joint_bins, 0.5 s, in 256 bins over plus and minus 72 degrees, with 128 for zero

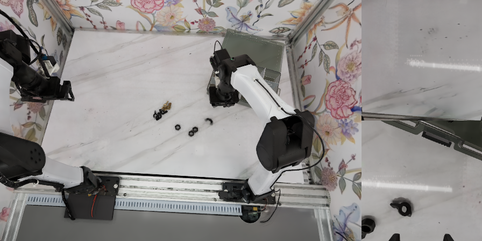R joints 21 111 91 -72 0 16, 330 -177 98, -5 -1 -100, 9 -100 1, 38. L joints 19 98 96 -89 0 14, 280 403 198, -1 0 -100, 10 -100 0, 95. Camera 30 -35 792, 31 1 -95, 5 -100 0

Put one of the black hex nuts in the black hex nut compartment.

164 136 134 133 128 144 104 128 128 128 128 128 128 255
